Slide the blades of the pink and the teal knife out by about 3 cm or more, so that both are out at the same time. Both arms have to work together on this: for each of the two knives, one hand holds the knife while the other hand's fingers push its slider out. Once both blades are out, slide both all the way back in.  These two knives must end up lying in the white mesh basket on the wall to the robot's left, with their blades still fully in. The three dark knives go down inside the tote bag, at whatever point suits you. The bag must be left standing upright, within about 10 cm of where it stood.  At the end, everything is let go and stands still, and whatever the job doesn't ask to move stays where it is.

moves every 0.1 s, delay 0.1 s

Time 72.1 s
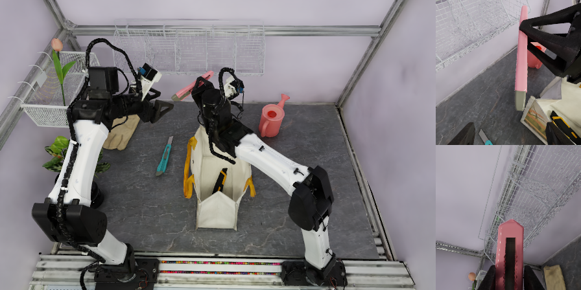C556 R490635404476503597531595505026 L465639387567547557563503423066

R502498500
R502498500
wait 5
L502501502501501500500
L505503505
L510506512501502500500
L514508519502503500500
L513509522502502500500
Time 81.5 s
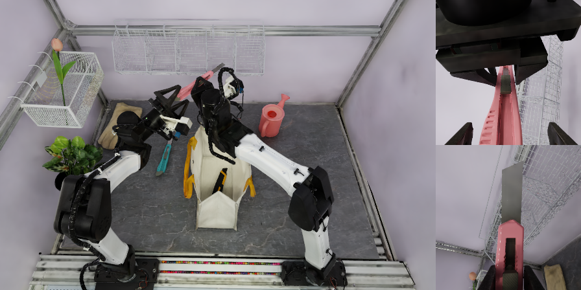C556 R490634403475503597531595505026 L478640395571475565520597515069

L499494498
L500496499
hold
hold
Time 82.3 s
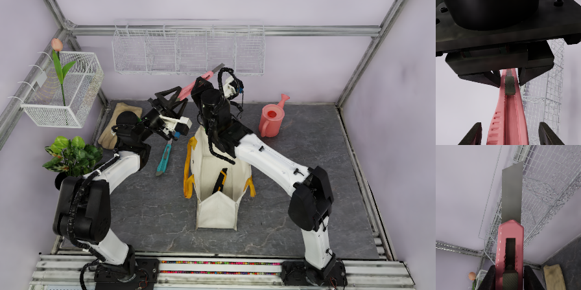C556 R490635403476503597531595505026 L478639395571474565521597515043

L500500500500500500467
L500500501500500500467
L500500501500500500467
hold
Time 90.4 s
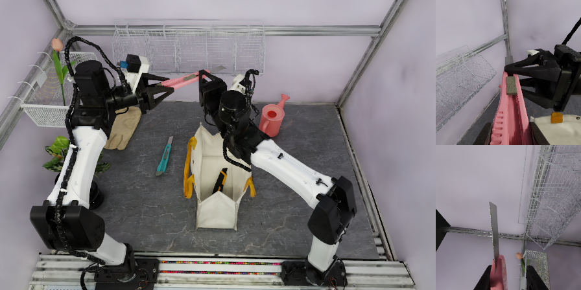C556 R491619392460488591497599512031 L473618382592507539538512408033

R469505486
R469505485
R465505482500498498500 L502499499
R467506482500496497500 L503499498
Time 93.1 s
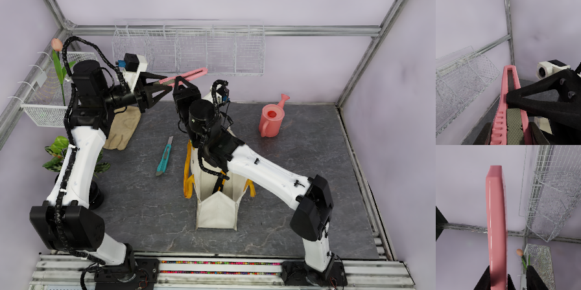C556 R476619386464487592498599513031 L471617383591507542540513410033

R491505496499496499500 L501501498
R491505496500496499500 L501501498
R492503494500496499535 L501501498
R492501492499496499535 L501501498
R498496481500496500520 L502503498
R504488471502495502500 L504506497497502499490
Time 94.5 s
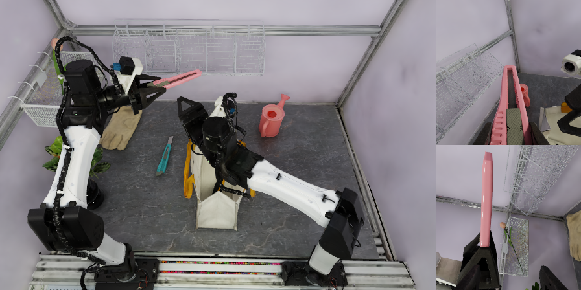C556 R480628372447501585514599508056 L465618383588511545542524412033

R557511515495499487500 L444493513517479520490
R553514512494499486500 L443492511517479521490
R553516510493499487500 L442493511516479521490
R553516510493500487500 L442495512514480522490
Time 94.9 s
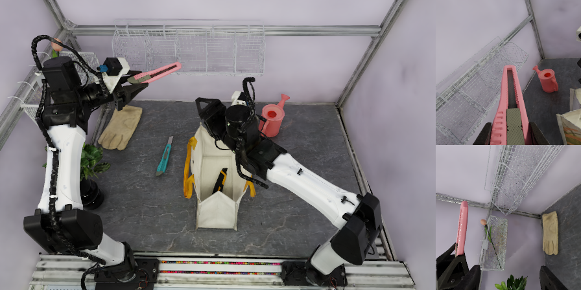C556 R492634376442516580529596502056 L453616386579515560549545425033

R554516509493500488500 L441495511513480522490
R554516508493501489500 L441495512513480523490
R553516507493501489500 L439501513511480523490
R553516506493501489500 L438503514509481523490
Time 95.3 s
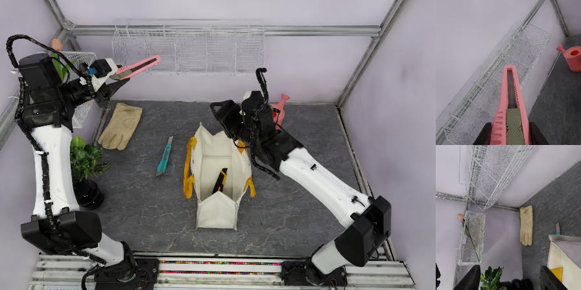C556 R503643378440533573542590494056 L440612387567518572548564440033

R553515506493501490500 L437503514508481524490
R553513507493502490500 L437502512508481525490
R552512507493502490500 L438503510507481525490
R550511507493501490500 L437503509506482525490
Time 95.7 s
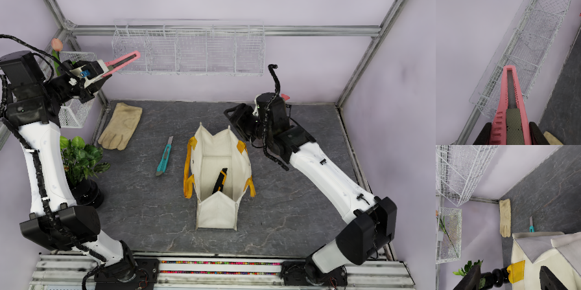C556 R514653379441548564553584486056 L427612391553522582540579453033

R548512509494501490500 L435503509505482526490
R546516511493500489500 L435504508504482526490
R544523511491499488500 L435506507503482526490
R542525511490499488500 L435507505502483526490
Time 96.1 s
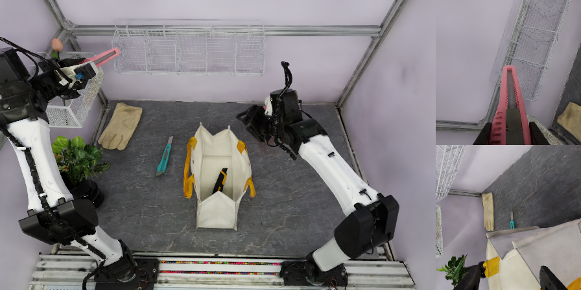C556 R525660381442560555560577480056 L414611394538525589525590464033

R540527509490498487500 L434507505501483527490
R538529507490496487500 L433507505501484527490
R534531505490494486500 L434509504499484527490
R531533504489493485500 L434510503498484527490
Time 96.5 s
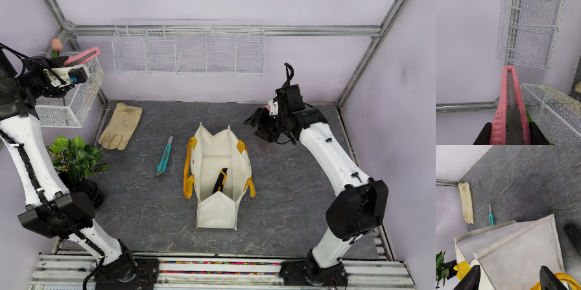C556 R532670383444572541569568476056 L400612396523528593507595470033

R527534501489492485500 L447509501498487520490
R524535498489491484500 L460507499498489513490
R522536495489489484500 L470506497498491508490
R520535494489488484500 L474503497499492505490
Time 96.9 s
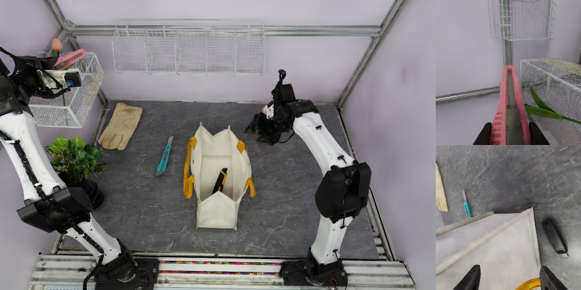C556 R534683383447582522579557478056 L391614398512531594492595469033

R518535492489487484500 L475502497500493504490
R516535489489487483500 L476502497500493503490
R515532486490487483500 L479502497500494502490
R514527485492487483500 L486501499500496502490
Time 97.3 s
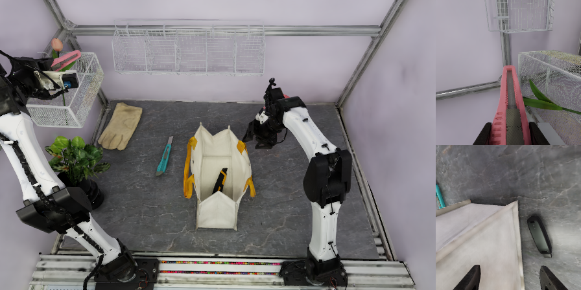C556 R533696382453588502587547486056 L388614397508532594491595469033

R516521487494489484500 L493500501
R520511493497494487500 L498498501
R521508495498496488500 L500497500
R521507496498497488500 L501497499
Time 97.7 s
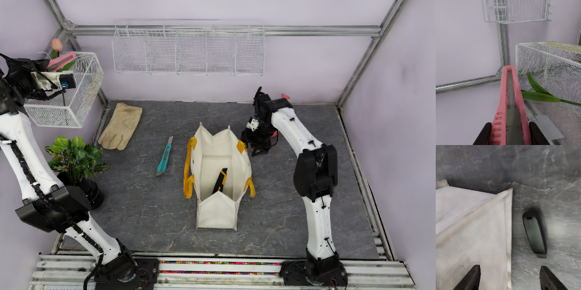C556 R530703378459591489591540495056 L385615398505533594491594468033

R519507496498497488500 L501497500
R518508496498498488500 L501497499
R519507496498498489500 L501498499
R520506497498499489500 L501498499
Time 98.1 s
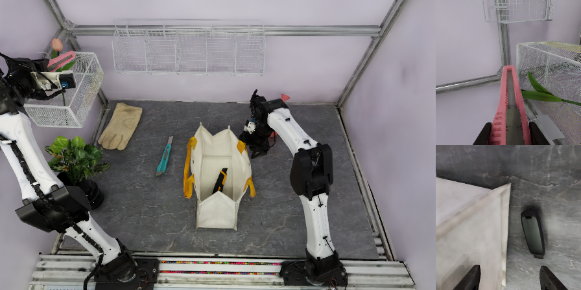C556 R530706376463592484593537500056 L385615398505532594490594468033

R520505498498499489500 L501498499
R520504498498499489500 L501499499
R521502499499500490500 L501499499
R522499499500502491500
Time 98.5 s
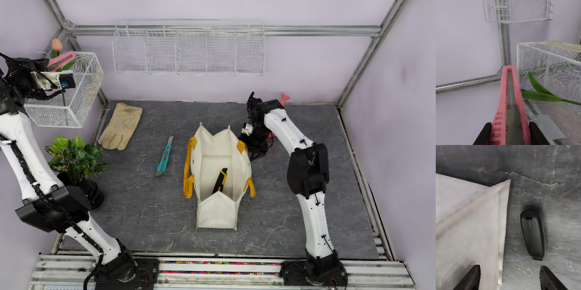C556 R529709375466592480593536504056 L385615398505532595490594468033

R522498500501503491500
R522497501501503491500 L502499499
R522497501501503491500 L502499499
R522497501501503491500 L502499499
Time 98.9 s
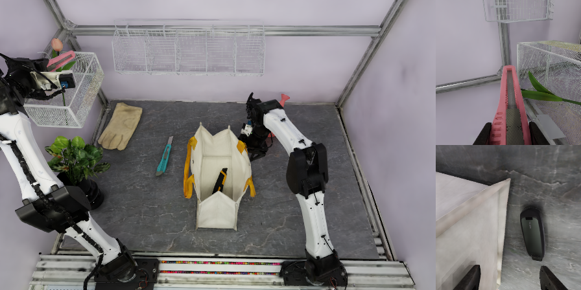C556 R529709375467592479594535504056 L384615398505532595490594468033

R520497501500503492500
R515496500500503494500
R511495500500503496500
R507495501
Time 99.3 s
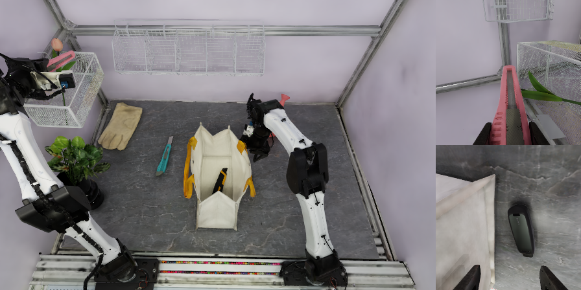C556 R533710374473594479596529504056 L384615398505532595490594468033

R503494501
R500494501
R499495500
R498496501
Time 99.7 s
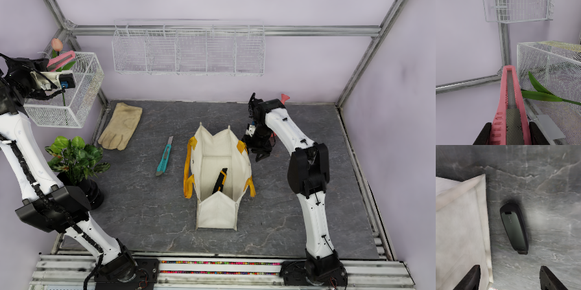C556 R534709375474594479596527502056 L385615398505532595490594468033

R498498501
hold
hold
hold
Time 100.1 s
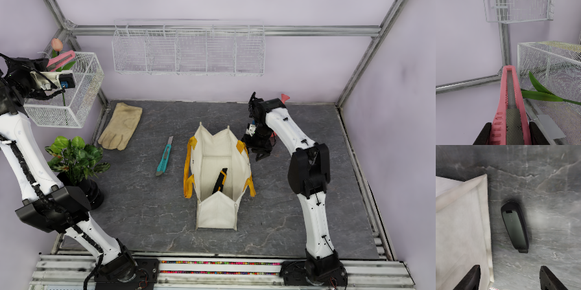C556 R534709375474594480596527502056 L385615397505532595490594469033

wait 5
R498505500 L500505505498500500490
R497510500 L500510508496500501490
R495522499499499500500 L500519516492501504490
R494533498498498499500 L499530523488501506490
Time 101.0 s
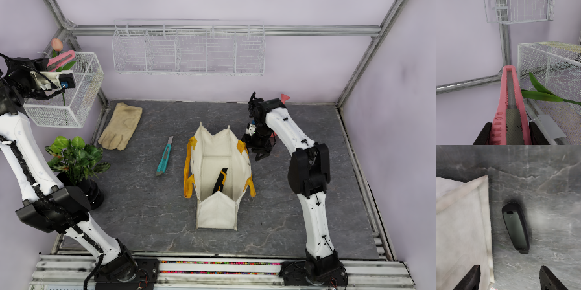C556 R534709375473594480596528502056 L385614397505532595489594469033

R494539499498498499500 L496542528485501506490
R494542500498498499500 L494552526482499505490
R494544499497498499500 L492550519483497504490
R495545498497499499500 L493544514484496504490
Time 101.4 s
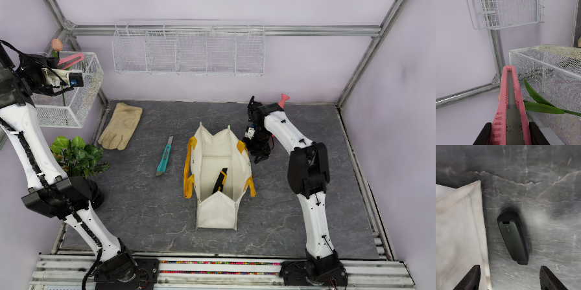C556 R533715375474594480596527502056 L387621405506540591482590461033

R497540498497499499500 L494539511486495504490
R497535498 L494536510487495504490
R497527499 L494539510487494503490
R497524497 L492541511487494503490
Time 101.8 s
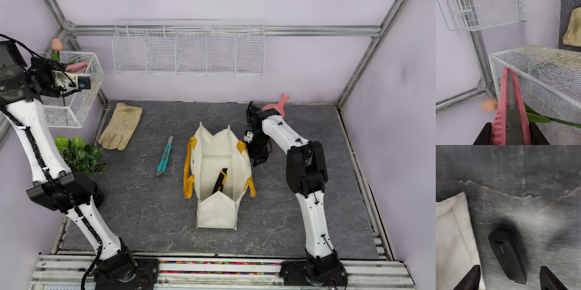C556 R533721375474594480596527502056 L387628407501549587480586452033

R498522495497499499500 L492539511488495502490
R498522494496499498500 L492535510489495502490
R499521494496499498500 L492530508491496501490
R499520494496499498500 L493525507493497501490
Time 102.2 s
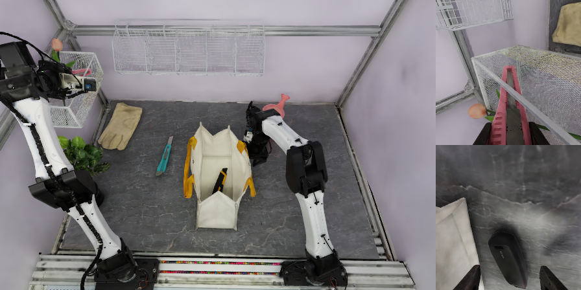C556 R533722376473594480596528503056 L387633408497555584480582446033

R499518495497499499460 L494520505494498500490
R500511496498499499460 L495518505495499500490
R500505499500500499463 L495516505496499500490
R503505500500500498467 L495516505496499500490
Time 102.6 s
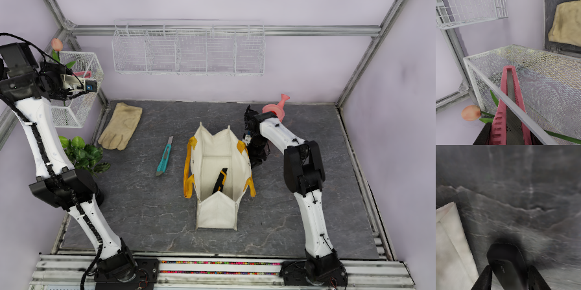C556 R532725374473593477596529502034 L387635409496556582481580444033

R503505500500500498467 L496515505496499500490
R503505499500500498467 L497513504496500500490
R503505499 L499507502498500500520
R503505499 L501499499500500501520
